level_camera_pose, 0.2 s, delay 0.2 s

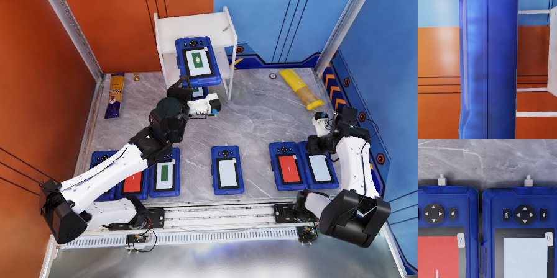R 396 778 410, -1 93 36, 100 -1 4, 41. L -69 525 495, 14 1 99, -1 100 -1, 27. Camera 912, 0 87 50, 100 0 0
R599694353499593536600499504041 L483631374514501599499600499027

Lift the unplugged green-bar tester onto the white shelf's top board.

L483631389518500598498600500000
